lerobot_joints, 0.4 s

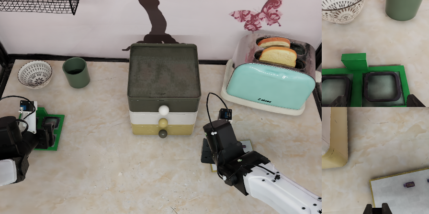R joints 27 92 53 -15 18 27, 374 -170 88, 64 -2 -77, -8 -100 -4, 13. L joints 12 107 43 30 13 8, 454 361 49, 84 -5 -55, -6 -100 -1, 62. Camera 5 0 867, 54 -1 -84, 1 -100 2
{"right_j1.pos": 27.2, "right_j2.pos": 91.8, "right_j3.pos": 52.8, "right_j4.pos": -14.9, "right_j5.pos": 18.2, "right_j6.pos": 26.5, "right_grip.pos": 13, "left_j1.pos": 12.2, "left_j2.pos": 107.0, "left_j3.pos": 43.1, "left_j4.pos": 29.9, "left_j5.pos": 12.9, "left_j6.pos": 8.1, "left_grip.pos": 65}

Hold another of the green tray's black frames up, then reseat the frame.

{"right_j1.pos": 29.7, "right_j2.pos": 91.9, "right_j3.pos": 63.7, "right_j4.pos": -38.5, "right_j5.pos": 15.0, "right_j6.pos": 36.9, "right_grip.pos": 0, "left_j1.pos": 10.4, "left_j2.pos": 108.9, "left_j3.pos": 45.2, "left_j4.pos": 30.0, "left_j5.pos": 10.3, "left_j6.pos": 5.5, "left_grip.pos": 66}
